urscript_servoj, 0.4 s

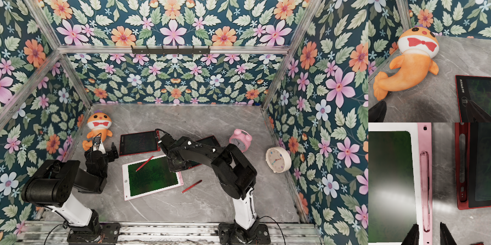R joints 47 111 77 -49 5 32, 273 -36 49, 14 3 -99, 26 -96 1, 24. L joints -1 94 14 64 -18 -2, 365 348 95, 92 29 -28, 28 -96 -7, 93. Camera -131 -67 898, 63 1 -78, 1 -100 0
servoj([0.8218, 1.9457, 1.3511, -0.8482, 0.0939, 0.5519]) # right
rq_move(190) # right
servoj([-0.0097, 1.6417, 0.2402, 1.1199, -0.3180, -0.0335]) # left
rq_move(0) # left

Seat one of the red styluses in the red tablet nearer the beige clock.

servoj([0.8269, 1.9128, 1.3605, -0.8745, 0.0976, 0.5563]) # right
rq_move(189) # right
